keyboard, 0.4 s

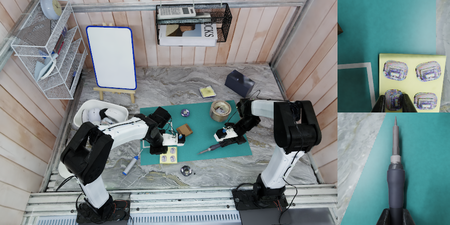R 225 852 401, -56 80 -24, -39 0 92, 15. L -39 846 372, 29 96 0, 1 0 -100, 19. Camera 871, -2 83 56, 100 2 0

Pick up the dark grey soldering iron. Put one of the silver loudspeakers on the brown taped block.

R> d7 r57 e4 l2 x15 L> d12 r42 w11 q5 l1 x11
